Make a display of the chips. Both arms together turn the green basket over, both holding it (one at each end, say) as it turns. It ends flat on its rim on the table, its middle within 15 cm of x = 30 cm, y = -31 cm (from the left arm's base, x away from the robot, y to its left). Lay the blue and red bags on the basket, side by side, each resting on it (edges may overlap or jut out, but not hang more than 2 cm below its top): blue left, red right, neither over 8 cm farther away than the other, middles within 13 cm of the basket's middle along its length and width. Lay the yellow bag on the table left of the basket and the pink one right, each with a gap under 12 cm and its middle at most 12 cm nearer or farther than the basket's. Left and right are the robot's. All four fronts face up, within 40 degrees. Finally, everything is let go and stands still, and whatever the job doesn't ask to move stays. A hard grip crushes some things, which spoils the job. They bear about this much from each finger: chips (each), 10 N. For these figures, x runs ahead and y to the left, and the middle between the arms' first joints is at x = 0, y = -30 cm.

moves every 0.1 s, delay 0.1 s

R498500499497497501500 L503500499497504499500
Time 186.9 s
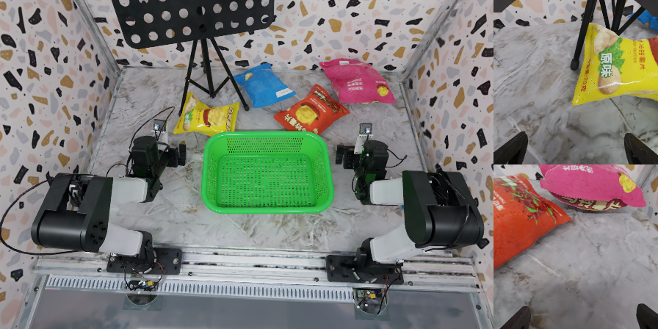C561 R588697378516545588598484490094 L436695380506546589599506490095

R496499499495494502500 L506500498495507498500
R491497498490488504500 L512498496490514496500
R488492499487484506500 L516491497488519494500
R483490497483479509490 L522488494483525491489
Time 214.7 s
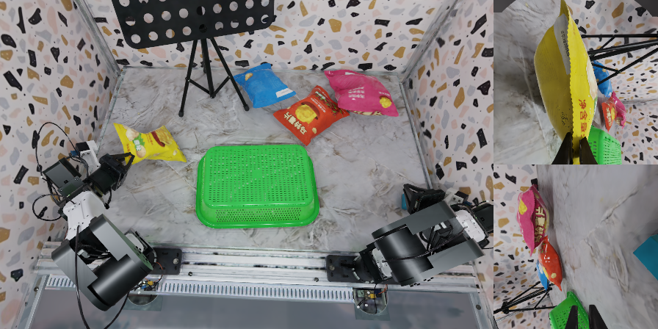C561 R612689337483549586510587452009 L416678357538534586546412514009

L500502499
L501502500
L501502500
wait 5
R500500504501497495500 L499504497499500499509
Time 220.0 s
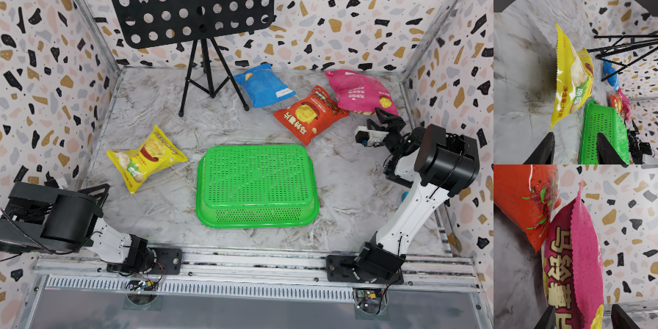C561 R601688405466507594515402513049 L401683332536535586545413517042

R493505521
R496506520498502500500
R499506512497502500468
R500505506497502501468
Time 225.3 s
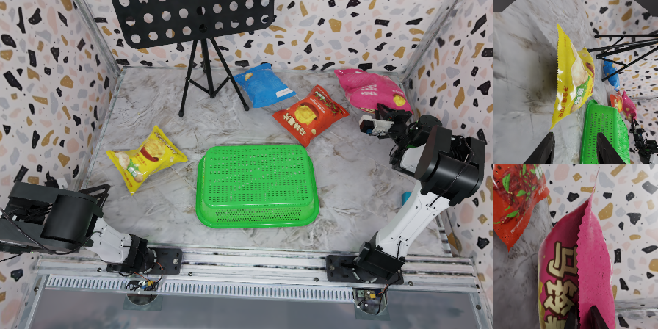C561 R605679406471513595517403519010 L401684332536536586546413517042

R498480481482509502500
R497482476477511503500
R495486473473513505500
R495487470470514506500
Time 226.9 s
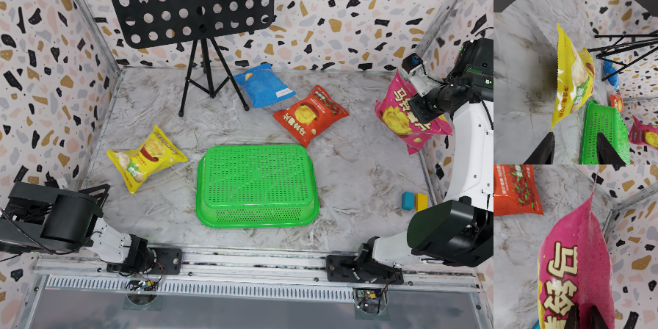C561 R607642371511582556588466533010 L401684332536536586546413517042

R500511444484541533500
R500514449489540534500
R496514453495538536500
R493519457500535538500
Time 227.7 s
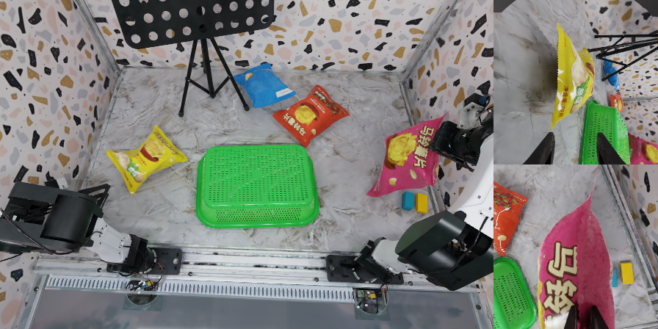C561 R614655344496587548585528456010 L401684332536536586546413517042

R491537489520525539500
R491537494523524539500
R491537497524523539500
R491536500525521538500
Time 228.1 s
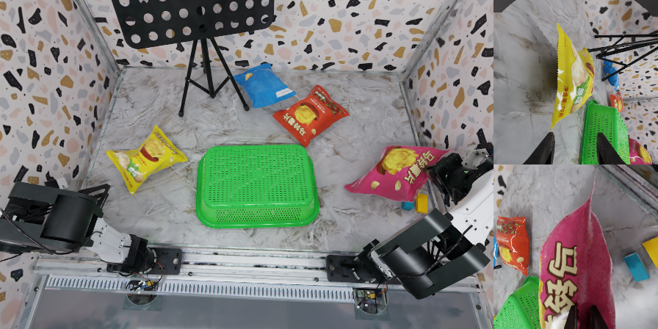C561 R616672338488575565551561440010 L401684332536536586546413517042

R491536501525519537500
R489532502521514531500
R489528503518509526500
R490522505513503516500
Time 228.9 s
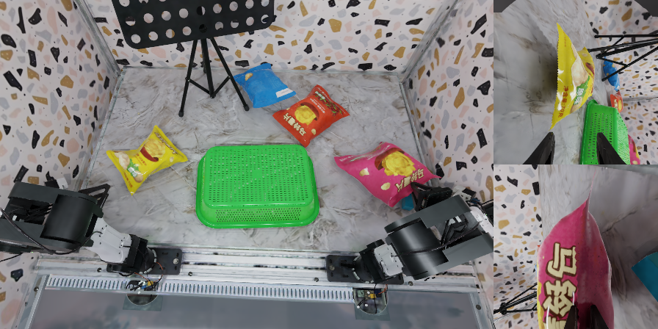C561 R617689339484549586513587453010 L401684332536536586546413517042

R486505497501498506500
R485505497500498506500
R485505497500498506500
R485505497500498506500
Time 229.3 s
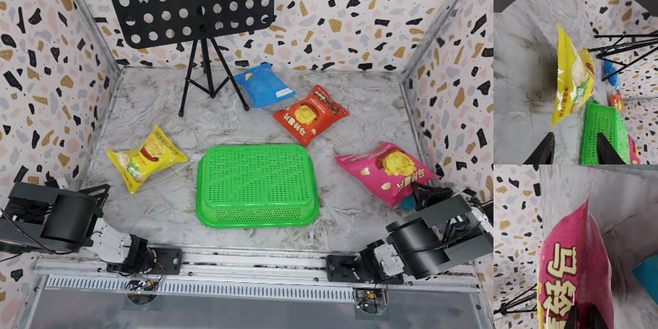C561 R617689339484548586513588454010 L401684332536536586546413517042

R487504497500498505500
R490503497499499504500
R494502498
R496502498
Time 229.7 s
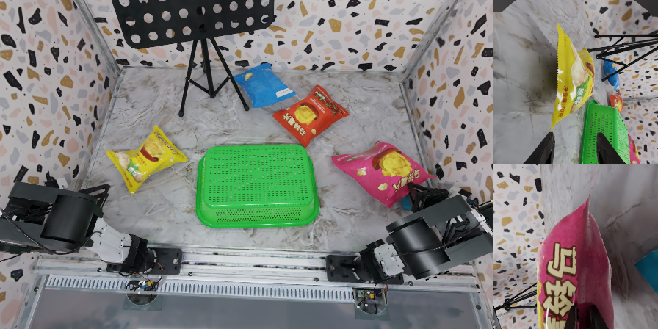C561 R614690338481546587510589455010 L401684332536536586546413517042

R498501499
hold
hold
hold
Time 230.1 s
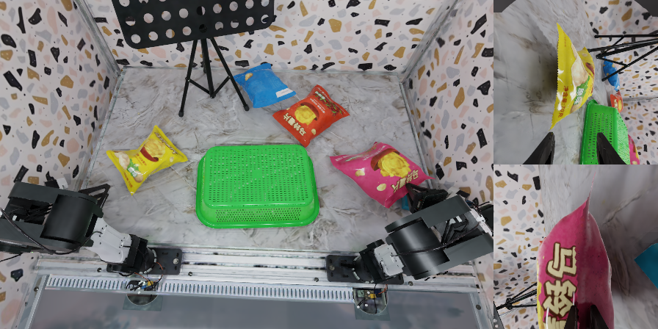C561 R613690338480547586509589454010 L401684332536536586546413517042

hold
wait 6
R501498500500500500510
R501495500500500500510
R502491496500500500521
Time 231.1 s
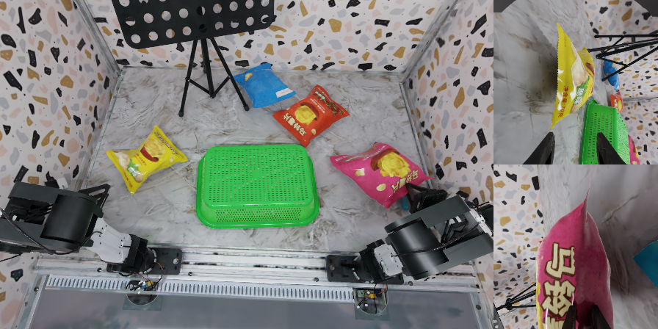C561 R613690338480548586508588453019 L401684332536536586546413517042

R504486494501500499514
R508485485502499498516
R511485478503499496509
R509483474504495493505
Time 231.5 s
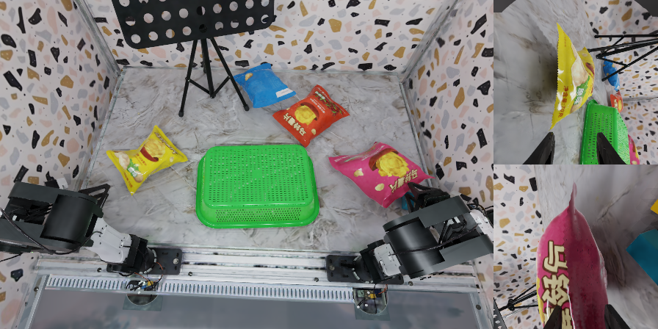C561 R615688333483549585507587451042 L401684332536536586546413517042

R503481474505490491500
R489461493512478486500
R477445510517469482500
R461444534522461488500
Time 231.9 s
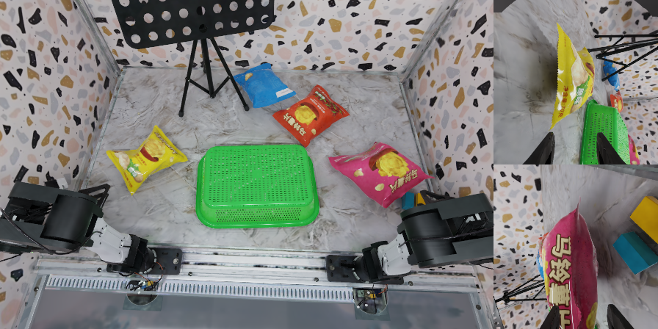C561 R616681328476548585524587457042 L401684332536536586546413517042

R452451549524458497500
R453466562519457504505
R461474568515459505505
R473481574511464499505
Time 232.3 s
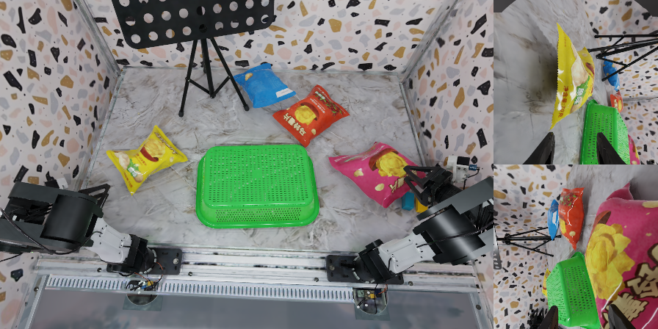C561 R601671349433537565542590491047 L401684332536536586546413517042

R480488577508469496500
R485499577505477494500
R488509576502482494500
R492524573499490497500
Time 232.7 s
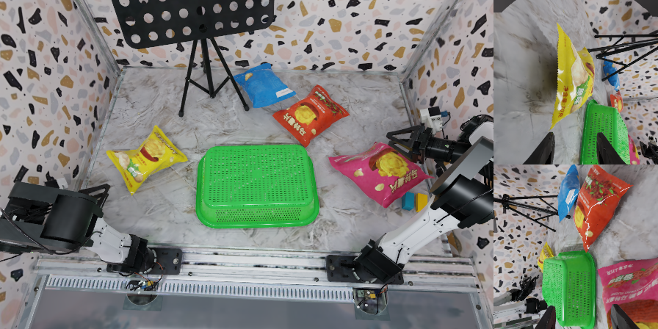C561 R597671371421540546549587509048 L401684332536536586546413517042

R496533573498496500500
R498543569497502505500
R499548569496505509500
R498548562496507513500
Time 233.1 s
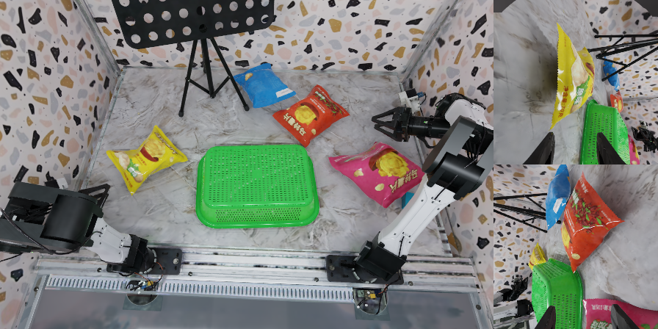C561 R596688393419542541548588503048 L401684332536536586546413517042

R497543557496508517500
R496530543498507517500
R497519535500506516500
R498504525503503512500
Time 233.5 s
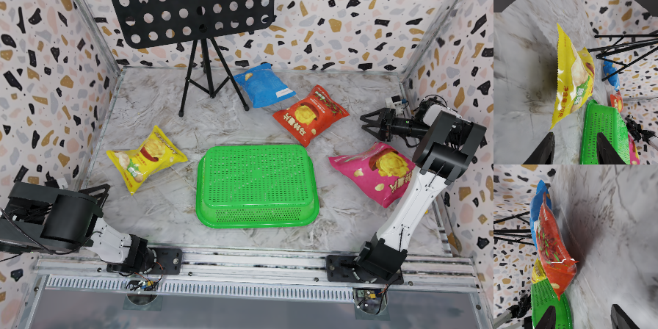C561 R595701403418537544538592493048 L401684332536536586546413517042

R498496518505501509500
R497493512505500506500
R496493509505499506500
R496495507504499505500
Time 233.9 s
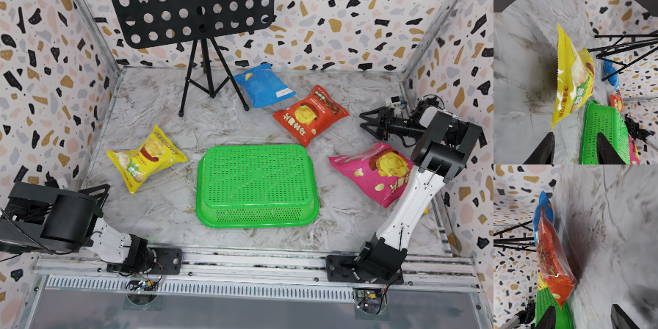C561 R596701405418534546535594492048 L401684332536536586546413517042

R495495506504498505500
R496496505504498504500
R497498503503499503500
R498499501
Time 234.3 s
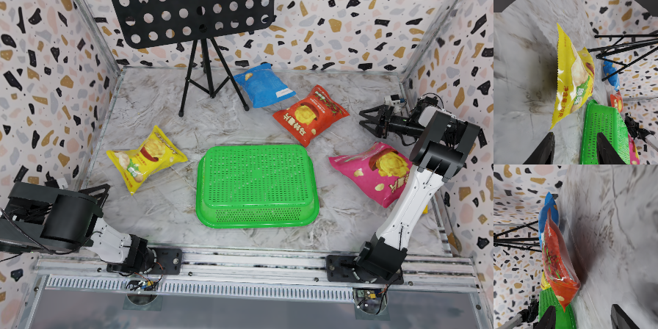C561 R595700407416529546531595495048 L401684332536536586546413517042

hold
R500502499
R500502498
R500503498
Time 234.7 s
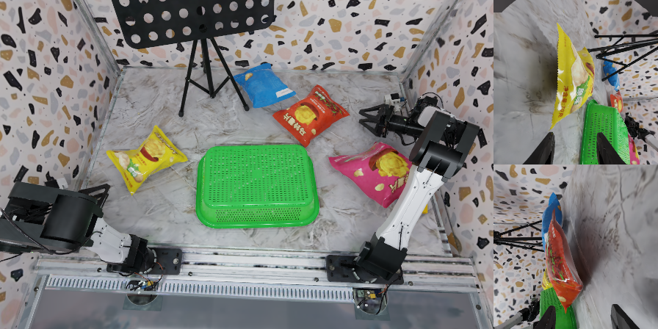C561 R595699407416528547530595497048 L401684332536536586546413517042

R500503498
R500503498
R500502498
hold
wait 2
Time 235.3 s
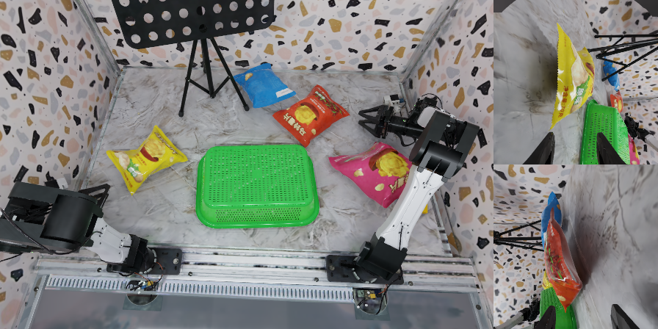C561 R595700407416528546530595497048 L401684332536536586546413517042

hold
R495497503
R489495506
R482494510
R477491515
R476487519504500497500
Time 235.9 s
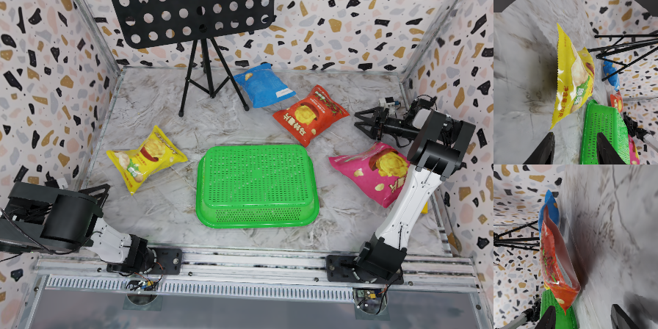C561 R588704408415528544527596492048 L401684332536536586546413517042

R478483522506501496500
R478482524506502496500
R478483525506502496500
R479483524506502496500
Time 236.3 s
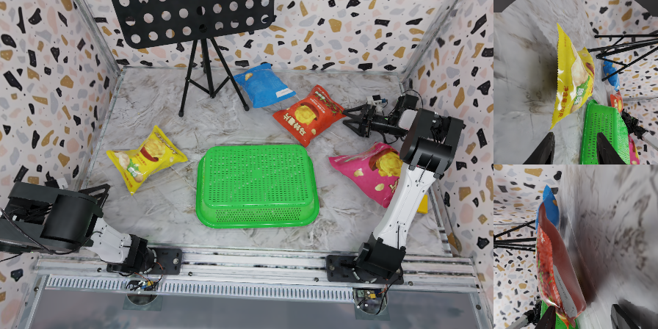C561 R581704412414528543527596492048 L401684332536536586546413517042

R480482524506503496500
R489482518506503496468
R496482514506503496468
R499474512506503496482
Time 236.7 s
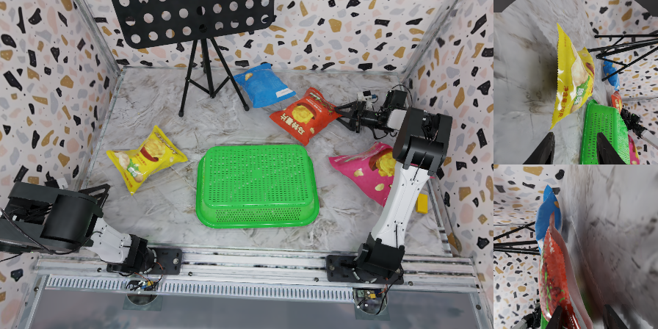C561 R575703416414528543527596493019 L401684332536536586546413517042

R497467512505503496500
R493460512506502496500
R490455513506502495500
R489455514506502496500
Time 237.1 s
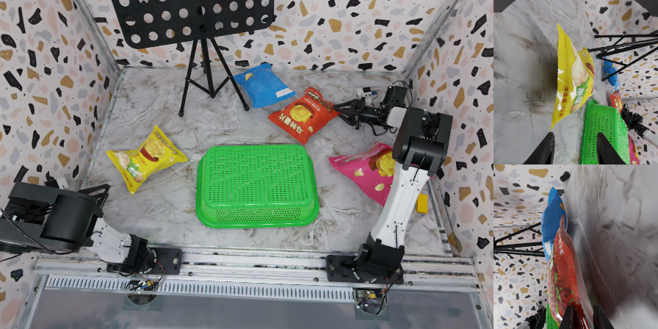C561 R573698417414528544527596492017 L401684332536536586546413517042

R489455514506502496500
R493462513506502496500
R498468512506502496500
R501472511506502497492
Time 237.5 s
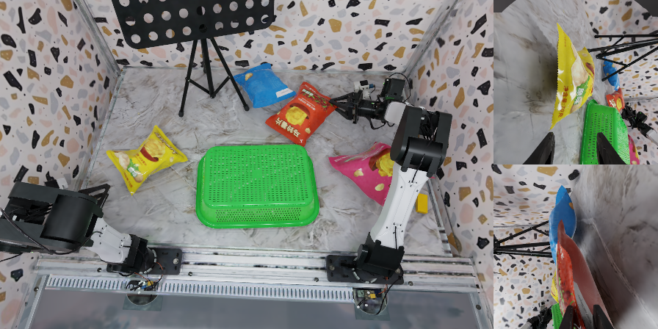C561 R569693418415529543528596492017 L401684332536536586546413517042

R503475510506502497492
R503475510507502497500
R502476509507502497500
R502478508507502497500
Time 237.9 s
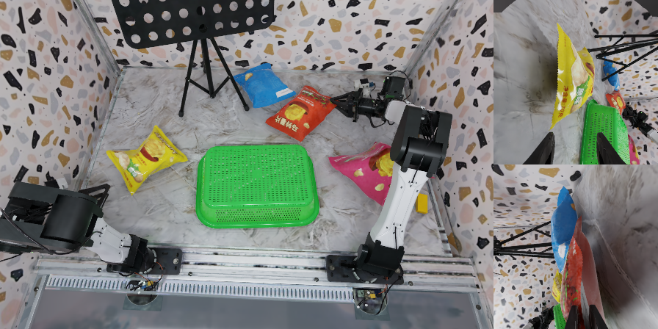C561 R570690419415529545529596492009 L401684332536536586546413517042

R502484507506502497500
R501490505504501498500
R500495503
R497487499
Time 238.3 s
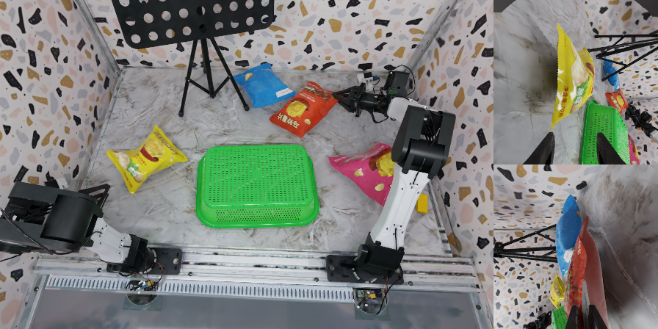C561 R571687421417530547531595495009 L401684332536536586546413517042

R496479497
R490467491
R486460486
R485464483
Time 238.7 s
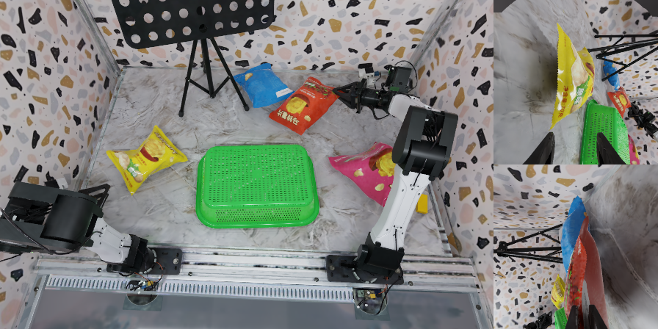C561 R569678420417529548533595499009 L401684332536536586546413517042

R486476482496499502500
R492497485493499502500
R497512490491500502500
R500518492491500502500
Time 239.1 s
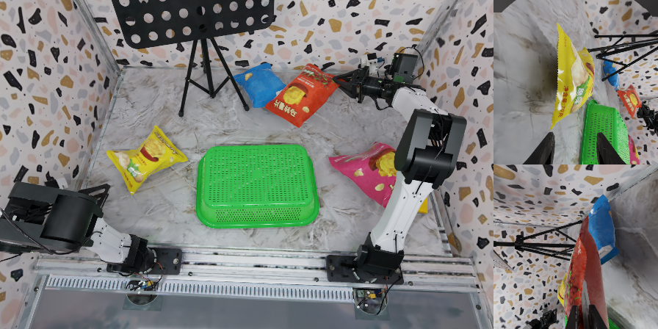C561 R565668418417527548533594503009 L401684332536536586546413517042

R500517493492500502500
R500517493493500502500
R500516494494500502500
R500514495495500502500
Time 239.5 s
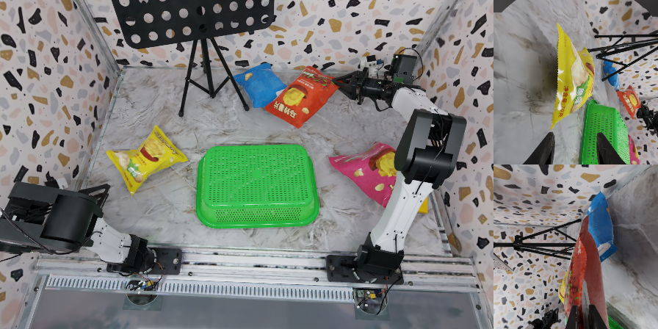C561 R565670417417529547532595498009 L401684332536536586546413517042

R500508497497500501500
R501505499
R501503500
R501503500
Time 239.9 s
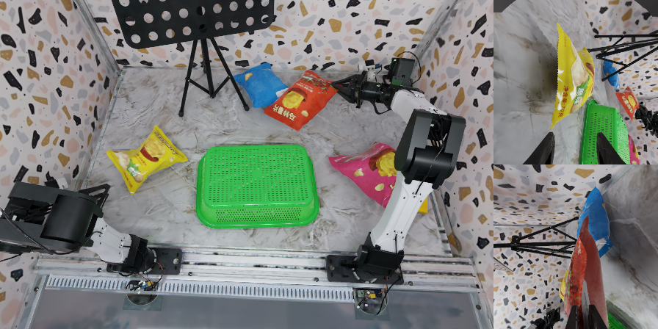C561 R565671416417529547531595497009 L401684332536536586546413517042

R500503500
R500503500
R500503500
R500503500
R500503500
R500502500
R500502500
R500502500
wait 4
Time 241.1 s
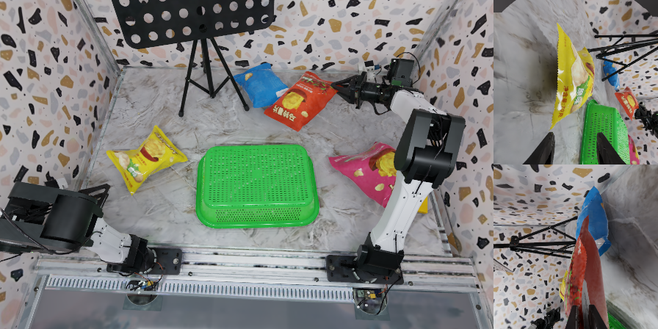C561 R565672416416529546531595496008 L401684332536536586546413517042

hold
R496495490499498501500
R492490481498496501500
R484481464496494502500
R479467451496492502500
R472453438498489502500
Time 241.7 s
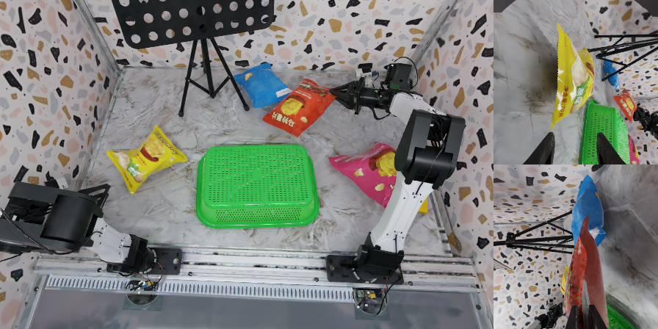C561 R562672407414531541529595489008 L401684332536536586546413517042

R467446432500487502500
R466452427500487501500
R466460425500487500500
R467465424501487498500
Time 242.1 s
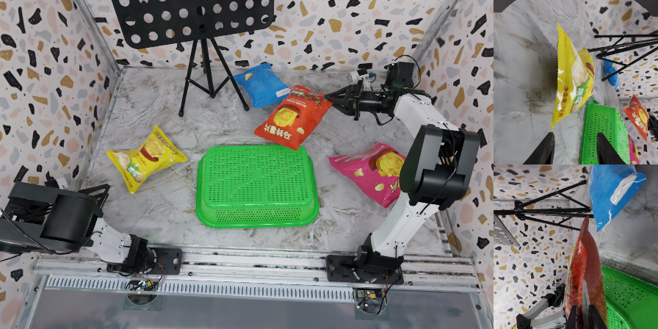C561 R551659387410531530530595494008 L401684332536536586546413517042

R467467423503487496500
R469472425505487494500
R472478428507487492500
R481496445506490491500
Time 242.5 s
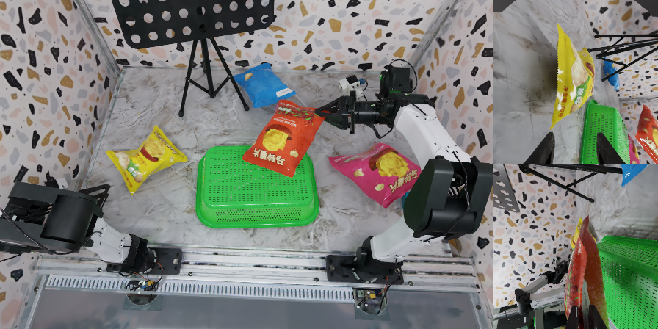C561 R540649366407533519534594505008 L401684332536536586546413517042

R489511460505493490500
R496524478502496492500
R499528489502498494500
R500518494502499496500
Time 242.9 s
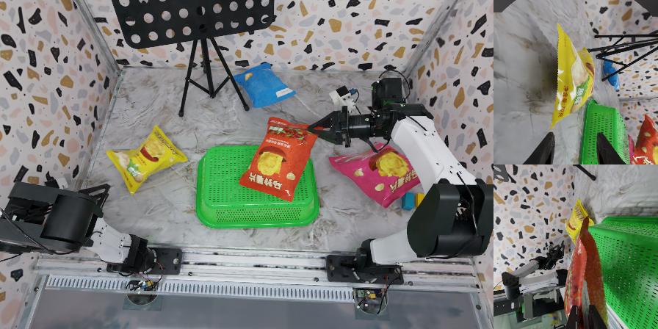C561 R538655358408537514538592507008 L401684332536536586546413517042

R500508497503500496500
R500500500504500497500
R500499499504500497500
R499498499503500498500
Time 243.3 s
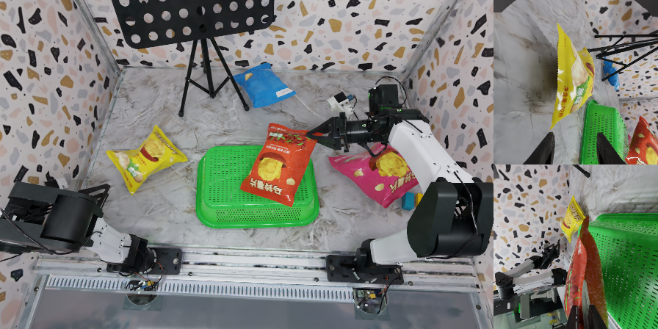C561 R538657358409538515539592508008 L401684332536536586546413517042

R500498498502500498500
R499498498
R500498498
R500498498
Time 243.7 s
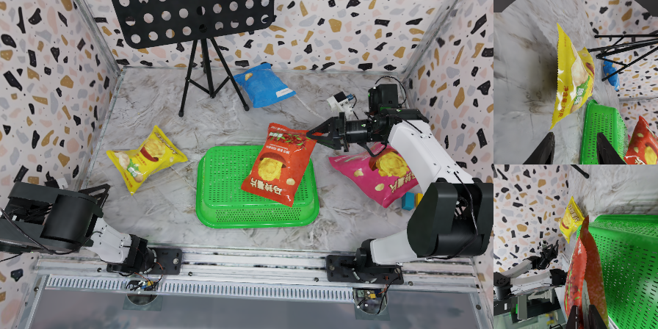C561 R538657358409539515541591509008 L401684332536536586546413517042

R500498498
hold
hold
hold
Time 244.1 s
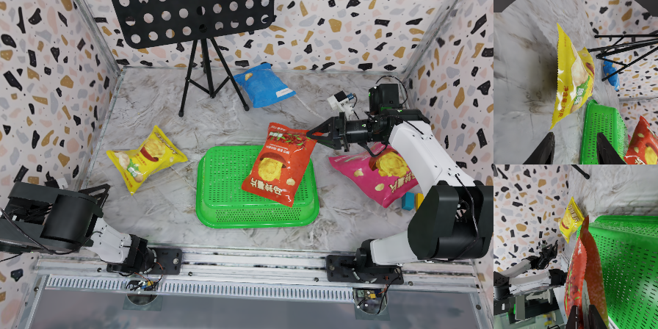C561 R538657358409539515541591510008 L401684332536536586546413517042

hold
hold
hold
hold
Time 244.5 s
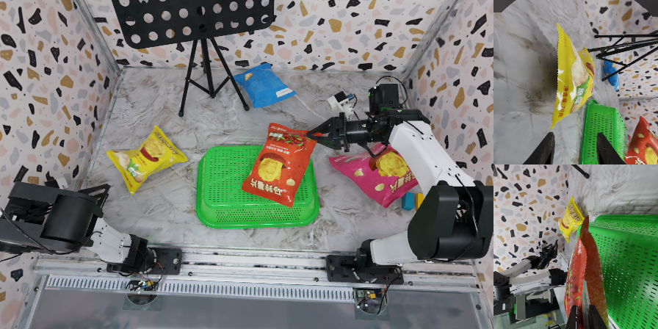C561 R538657358409540515541591509008 L401684332536536586546413517042

hold
R502504500500500500510
R505508500500500500510
R511516500500500500507
R517523499
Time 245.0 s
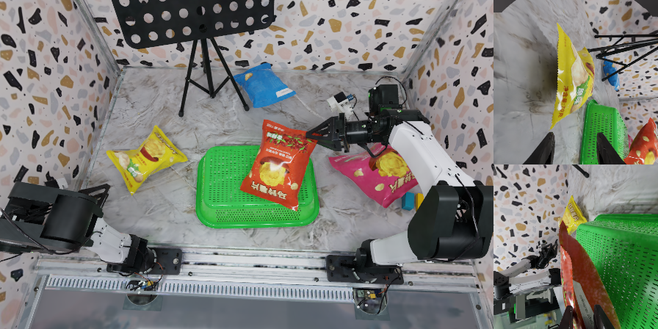C561 R539659357410540515542590510018 L401684332536536586546413517042

R521529500
R521533500
R517533499500499501506
R515533499501499502506
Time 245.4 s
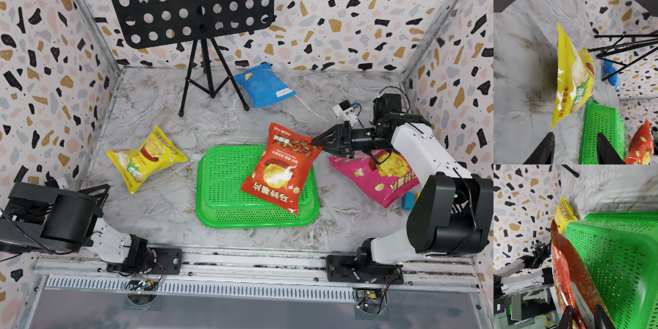C561 R545667357410541515543590508021 L401684332536536586546413517042

R515529499501499502507
R516528499
R522518499501499502507
R528511496501499502506
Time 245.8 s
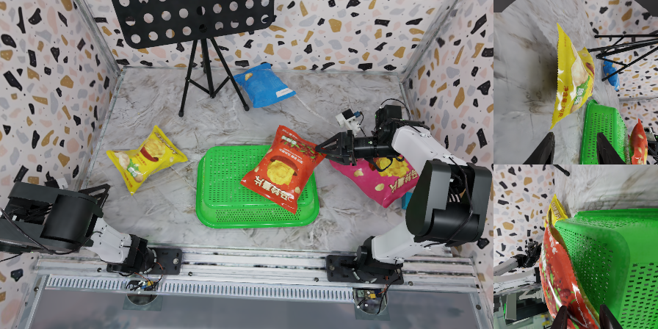C561 R551675356410541516543590509032 L401684332536536586546413517042

R532505495500499502509
R533499495501498502506
R533497492500498502506
R534498490499497502500
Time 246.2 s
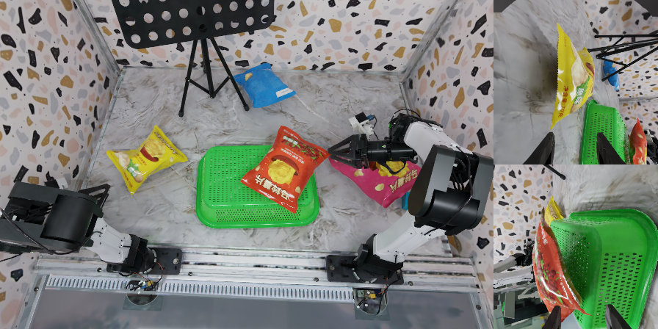C561 R562675356410539518542590511041 L401684332536536586546413517042

R533498489503496498500
R532497490507495495500
R522496498518491489500
R513497508527489484500
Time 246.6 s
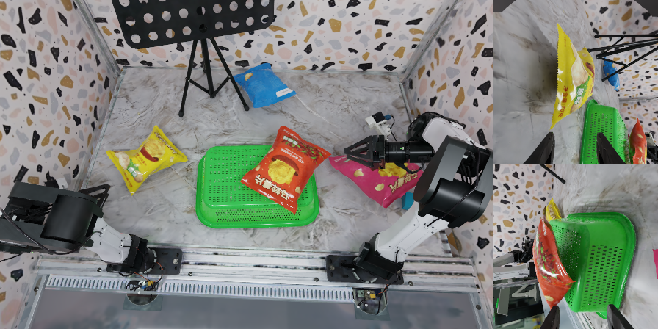C561 R570674355411541521545587520042 L401684332536536586546413517042

R503500519534487482500
R498501527540485481500
R493503536543484482500
R492507542545484483500
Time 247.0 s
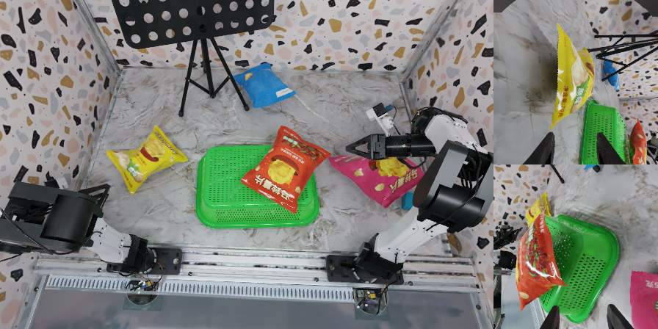C561 R569674361416548524553566554042 L401684332536536586546413517042

R488510546546484484505
R486513548547483485505
R482517547547483486500
R480521547546483487500
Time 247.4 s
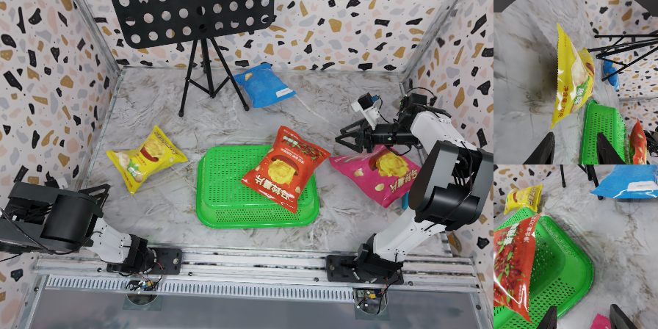C561 R563676376418548532545520587046 L401684332536536586546413517042

R478526547545483488500
R477526549546484488500
R476525549548485488500
R475523549549486489500
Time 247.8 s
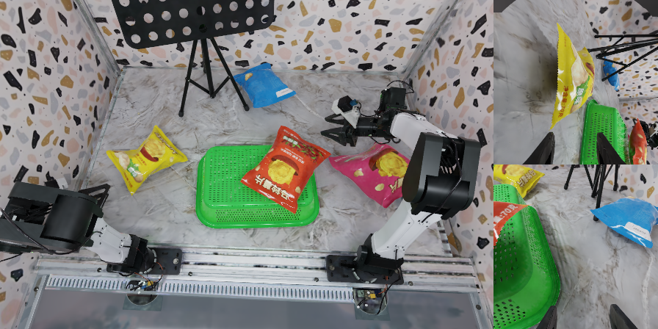C561 R555682387417543535530483594046 L401684332536536586546413517042

R474523549550487489505
R473523549550489489505
R473522548551491489500
R473520547552493489500
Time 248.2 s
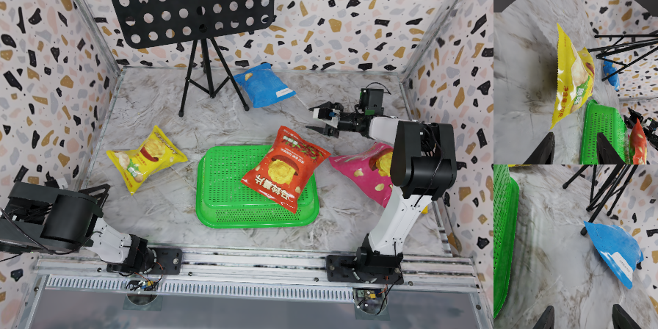C561 R545689399415535539512441579051 L401684332536536586546413517042

R473518547554495490500
R473514548555497491500
R476508546553499492500
R480502542549501494500
